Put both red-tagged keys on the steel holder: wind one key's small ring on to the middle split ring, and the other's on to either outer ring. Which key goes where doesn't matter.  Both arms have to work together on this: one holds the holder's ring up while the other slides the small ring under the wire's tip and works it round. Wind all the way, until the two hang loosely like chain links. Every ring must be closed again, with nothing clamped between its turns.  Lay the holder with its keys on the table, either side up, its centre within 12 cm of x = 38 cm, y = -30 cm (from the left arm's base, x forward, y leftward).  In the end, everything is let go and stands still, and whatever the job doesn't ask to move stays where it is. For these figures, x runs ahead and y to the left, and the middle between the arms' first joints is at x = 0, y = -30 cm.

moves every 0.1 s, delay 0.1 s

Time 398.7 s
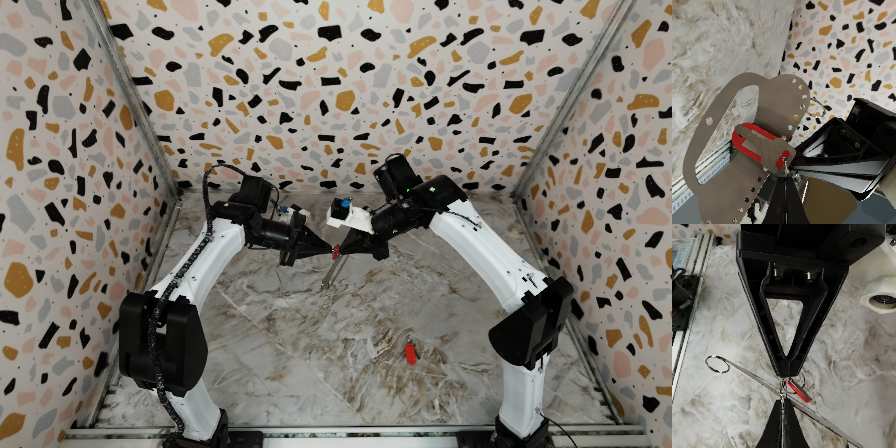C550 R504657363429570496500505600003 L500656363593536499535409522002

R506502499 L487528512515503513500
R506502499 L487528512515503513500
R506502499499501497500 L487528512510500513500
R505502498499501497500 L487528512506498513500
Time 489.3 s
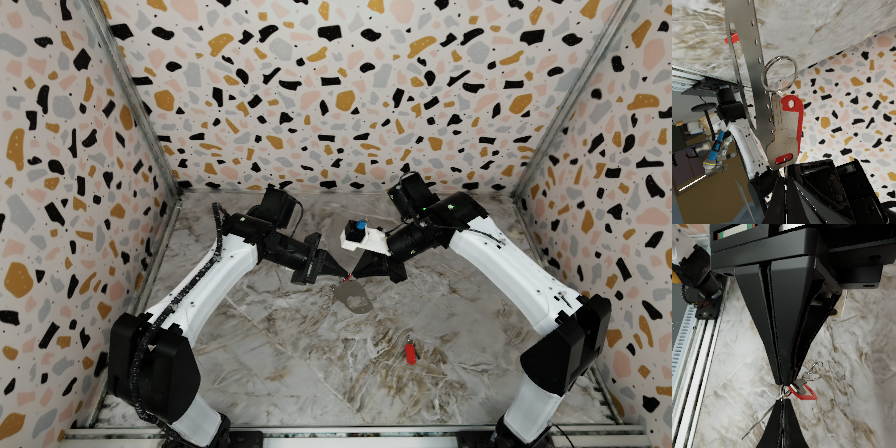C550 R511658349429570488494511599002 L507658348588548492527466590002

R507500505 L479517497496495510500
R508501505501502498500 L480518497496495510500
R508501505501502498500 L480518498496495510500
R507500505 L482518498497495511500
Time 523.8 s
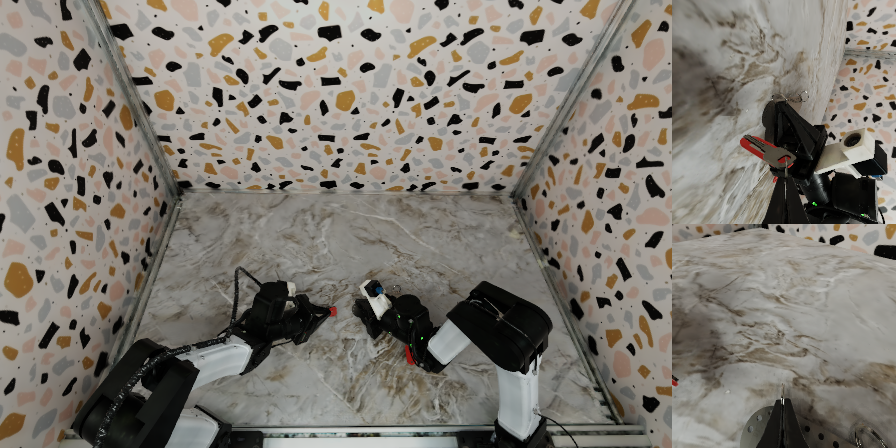C550 R517716365434538565570501571002 L499700349574548547536413533002

R500501499496500501499 L495502513499499501500
R501501499495500501499 L494504516498498502500
R501501499494499501499 L493508517497498503500
R501501499493499501499 L493509517497498504500
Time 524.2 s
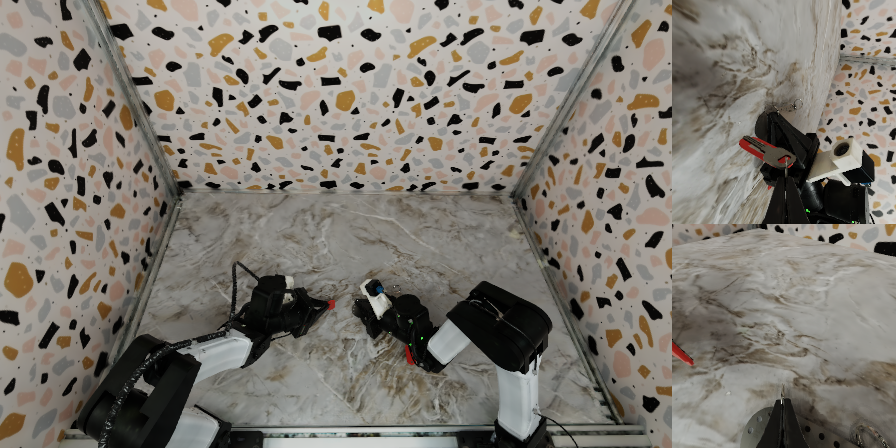C550 R517716365433539564570504571002 L498699354572548550534412534002

R502501499492499501499 L494508517497498504500
R502501498492499501499 L495508516497497504500
R504501498491499500499 L496509515496497504500
R504501497491499500499 L495510515496496504500
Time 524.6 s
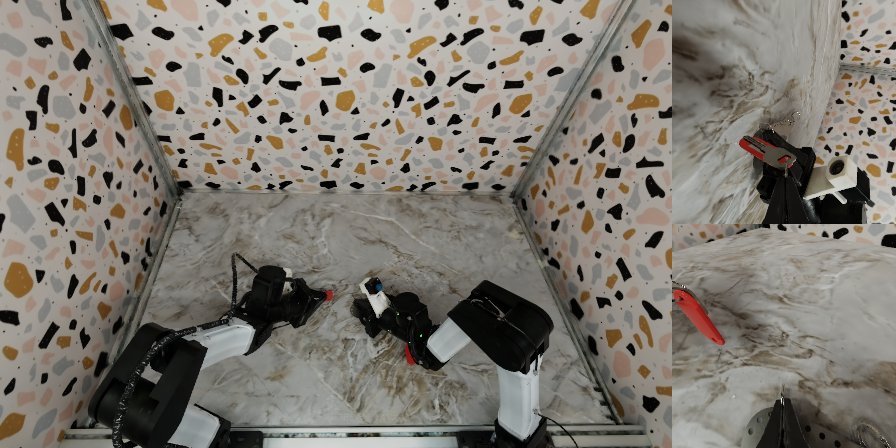C550 R516716365432540561570509571002 L497698360571549551535413535002

R504501497491499500499 L495511515496496504500
R504501497492500501499 L494512515497495505500
R504501498492500501499 L495511515497495505500
R504501498492499501499 L496510516498495504500
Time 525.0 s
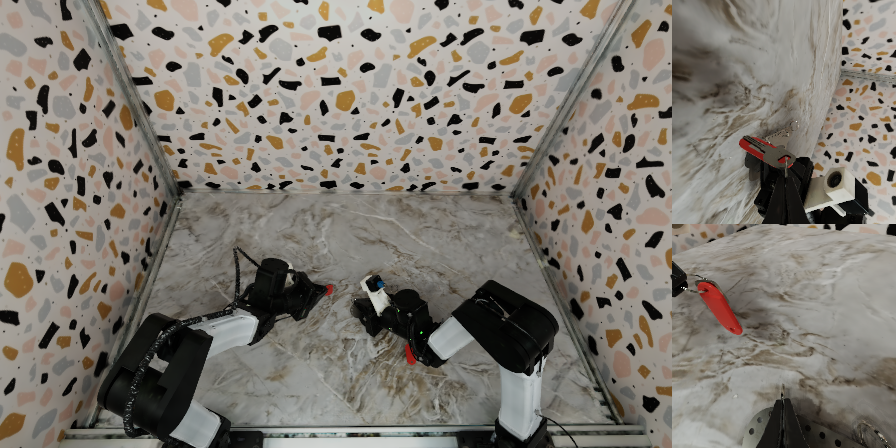C550 R516716365431542559569515571002 L497699365568551552536414537002

R504501498491499500499 L499513516498495503500
R504501497491499500499 L501518516499496503500
R504501497491499500499 L504519511499496502500
R504500497491499500499 L506515507499496501500
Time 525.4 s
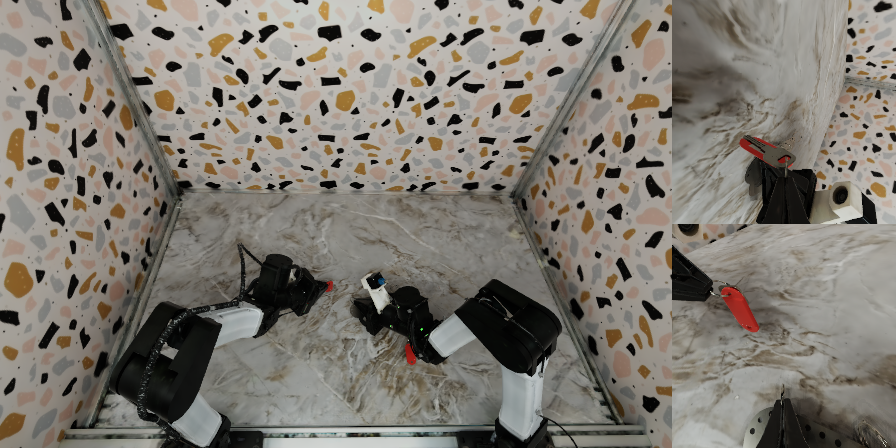C550 R516716365430543556569520570002 L497703368566554553537416540002

R504500497491499500499 L510509502500497500500
R504500497492499500499 L514507498
R504500497492499501499 L515508495
R504500497492499501499 L514510493500497500500
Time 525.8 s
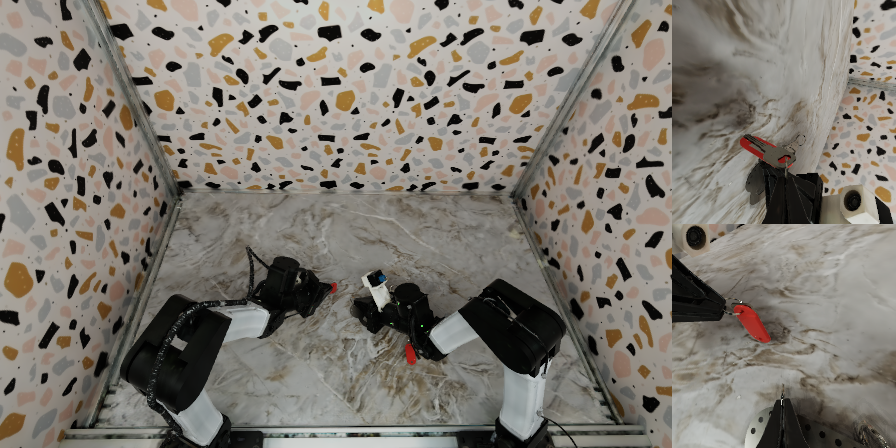C550 R516716365429545554568525569002 L502704367566553553537415539002

R504500497492499501499 L512513493500496501500
R504500497492499501499 L510516492499496501500
R504500496493499500499 L504517494498496501500
R504499496493499500499 L502518494497496501500
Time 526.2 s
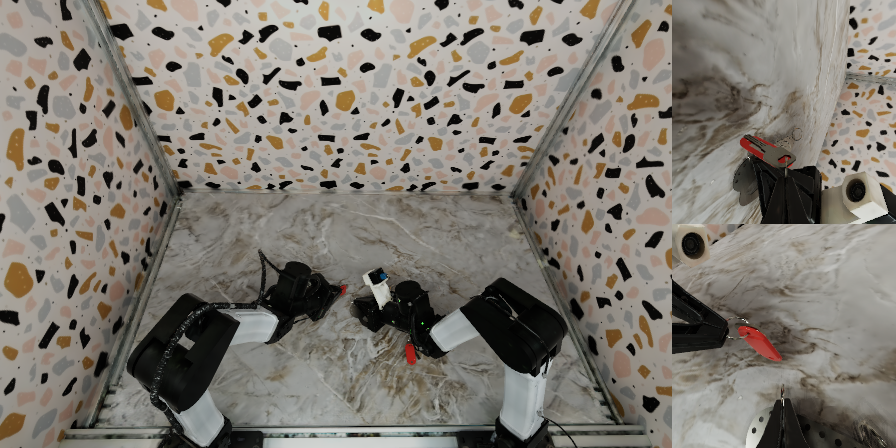C550 R516716365427546551567530568002 L507704365567552554536415537002

R504499497494499499499 L501518495498497501500
R504499497494499499499 L502518493498497502500
R504499498495499499499 L500517493497498502500
R504499498496499499499 L500516493497498502500
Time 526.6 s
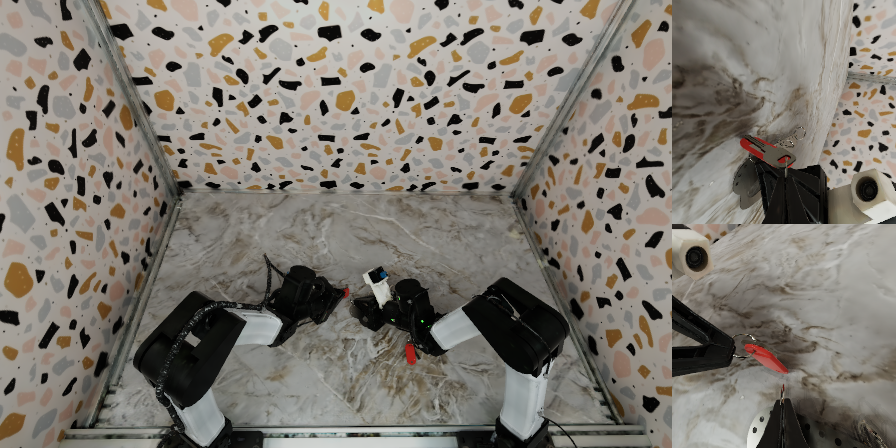C550 R516716365427547549566532567002 L509706364566552554536415537002

R505499498496499499499 L500517494497498501500
R504498498497499500499 L500518493497498502500
R502498499 L499518493497498502500
R500498500 L497519492496498503500
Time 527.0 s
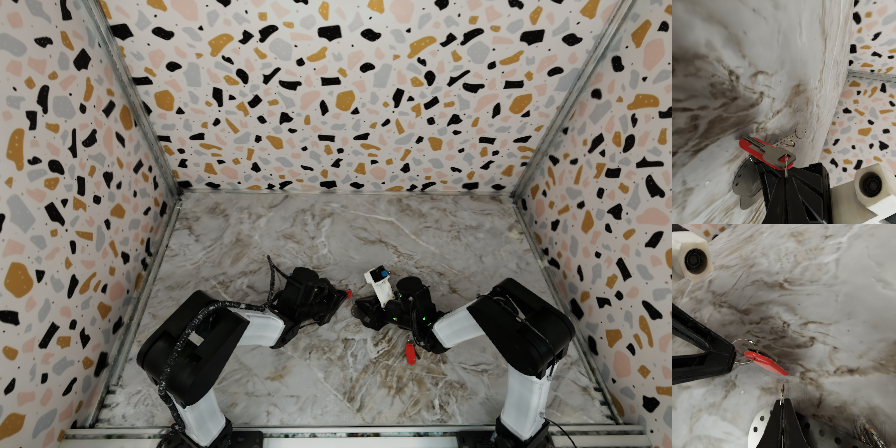C550 R517716364427549547566534567002 L510706364567551554536414537002

R500498501 L496519493496498503500
R500498501 L495519493496498503500
R500498502 L495519494496498503500
R499498502 L494519494496498503500
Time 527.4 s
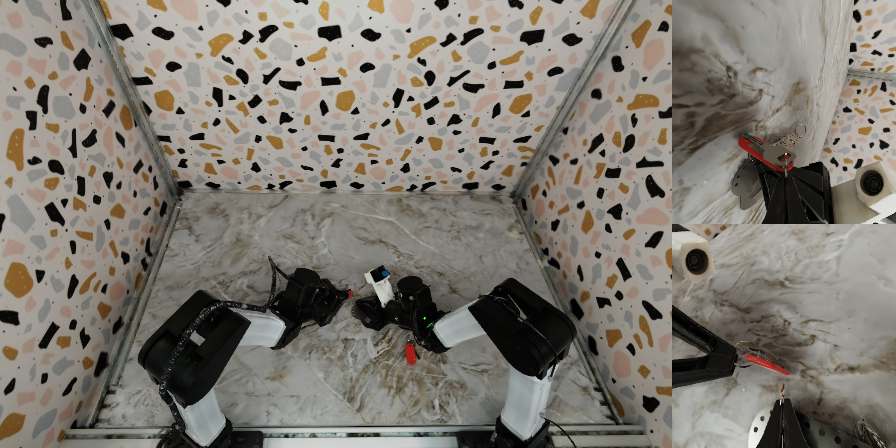C550 R517716364427549547566535567002 L510706364567551554536414536002

R500498502 L494519494496498503500
R499498502 L494519493496498503500
R499498502 L494518493495498503500
R499498501 L494518493495498503500
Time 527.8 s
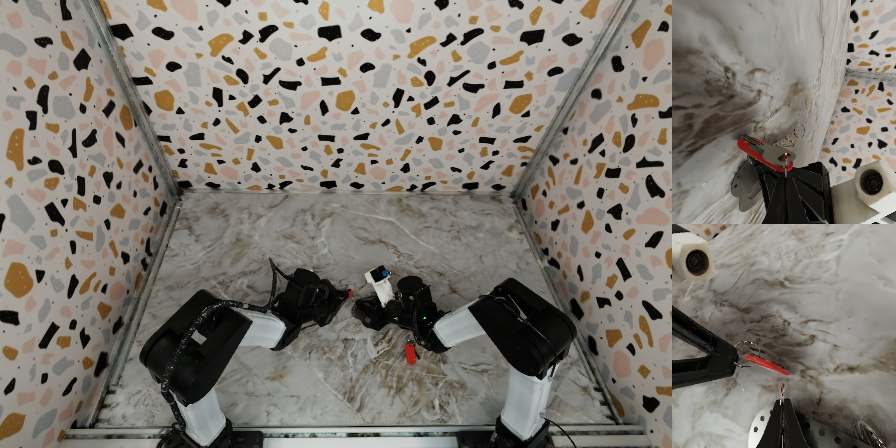C550 R517716364427549547566535567002 L511706364567549555535413535002

R499498501 L494518494494498504500
R500498501 L493517494494498504500
R499498501 L493517494494499505500
R499498501 L493516494494499504500
